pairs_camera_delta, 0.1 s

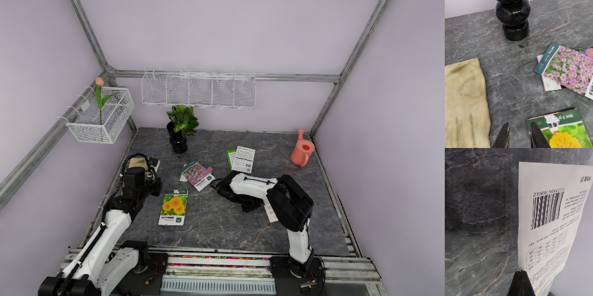R 176 249 836, 70 36 62, 69 -57 -44, 1. L -284 132 817, 7 -21 98, 97 26 -1, 17. Camera 867, 2 -65 -76

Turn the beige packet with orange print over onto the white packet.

R: position x=+2 y=-8 z=-11 rotation rx=+0.5 ry=+0.0 rz=-1.3 grip=-1 | L: position x=+0 y=+0 z=+0 rotation rx=+0.0 ry=-0.1 rz=+0.1 grip=+1
